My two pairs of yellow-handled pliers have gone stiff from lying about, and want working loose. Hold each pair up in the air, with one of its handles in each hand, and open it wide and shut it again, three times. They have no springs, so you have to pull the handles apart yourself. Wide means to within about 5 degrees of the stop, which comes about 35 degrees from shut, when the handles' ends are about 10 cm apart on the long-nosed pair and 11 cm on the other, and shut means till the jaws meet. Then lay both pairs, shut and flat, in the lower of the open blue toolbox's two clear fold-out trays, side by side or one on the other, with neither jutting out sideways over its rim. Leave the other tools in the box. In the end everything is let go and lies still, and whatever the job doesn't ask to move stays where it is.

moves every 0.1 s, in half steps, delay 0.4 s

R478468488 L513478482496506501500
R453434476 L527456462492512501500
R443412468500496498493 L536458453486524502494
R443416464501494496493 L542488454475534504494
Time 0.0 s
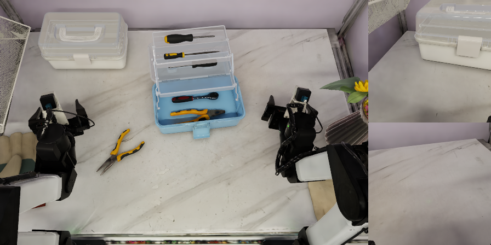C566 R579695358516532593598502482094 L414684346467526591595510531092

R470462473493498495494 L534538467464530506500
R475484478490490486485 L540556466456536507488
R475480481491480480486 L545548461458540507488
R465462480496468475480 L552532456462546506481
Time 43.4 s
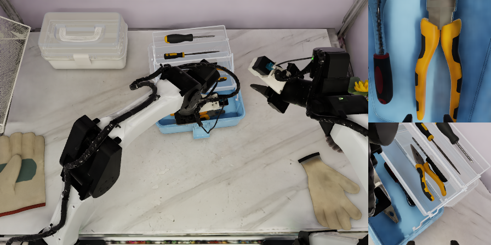C566 R546659353443556559549466580029 L502700350500597526516526405021

R502486502506502499500 L499528504503504507500
L497524504501504506500
R502504502 L491524503501502508500
R502506500 L488526500498502510500
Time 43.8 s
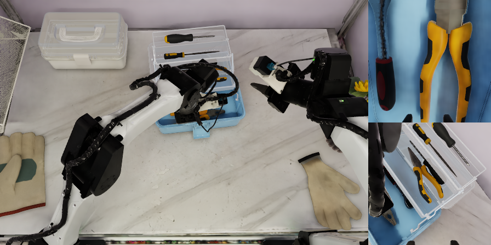C566 R546657353442554562550464579029 L503702352501596527516526405021

R500504500 L490524498498502510500
R500504500 L490522500499502508500
R498504500 L490520500501502508500
R498504500 L492514501501502506500
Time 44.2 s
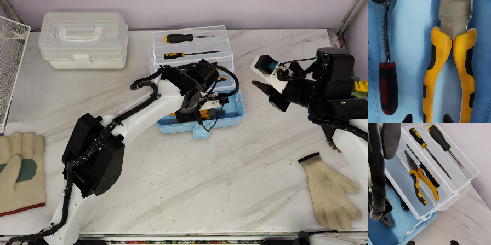C566 R547656353443553563551462578029 L503702352501596528516527405021

L492512499
R498504500 L494510497
L497510495
L498504498
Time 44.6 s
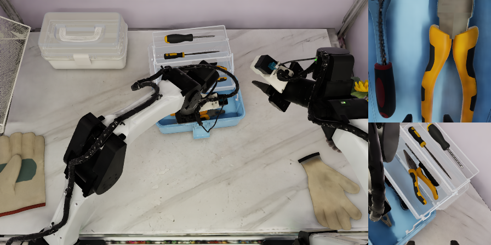C566 R547656353443553563551462577029 L503704353499596528515528405021

hold
hold
hold
L496512501498500500500
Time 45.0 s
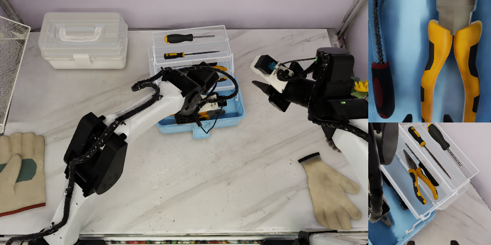C566 R547656353443553563551462577029 L502705353498596528514528405021

L491522503
L487528502496500501500
L493528505
L496522510
L496516510
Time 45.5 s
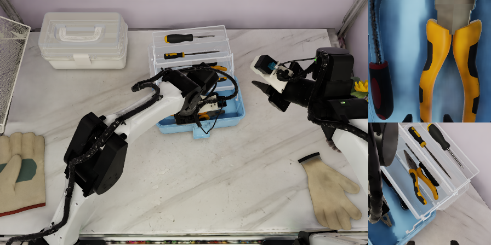C566 R547656353443553563551462577029 L502706352498596528514528405021

L496522510
L496526511
L500526512
L505518509500500498500
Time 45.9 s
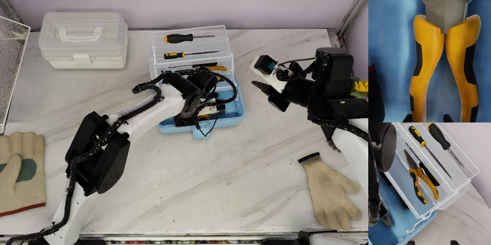C566 R547656353443553563551462578029 L501708352497596527512527405021

L505504507
L503504505
L503504505
L504506503
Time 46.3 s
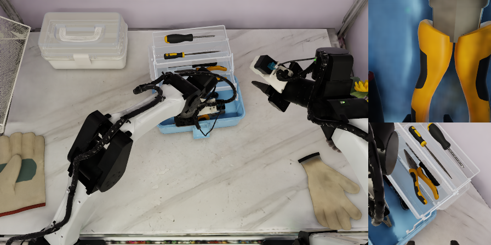C566 R547656353443553563551462578029 L501711353497596528513528405021

L504506503
L504504503
L504504503
L504506503
L504506503498500498492
L504508503498500498492
L504508503498500498483
L502510498498500498487
L501510496496500499489
L501510496496500499490
L501510496496500499490
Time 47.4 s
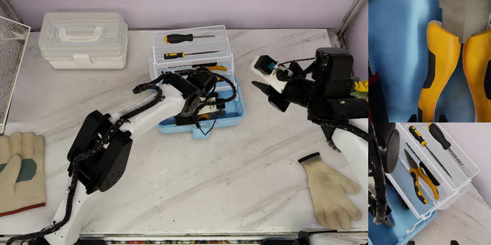C566 R547656353443553563551462578029 L501710355497596529513529405012

L503510496
L503510496
L503510496
L503510496
L503510496
L503510496
L503510496
L503510496
L503510496
L503510496
L503492496
L500472498500500500490
L502462498
L502452498
L500448500
L500444502
L501446504
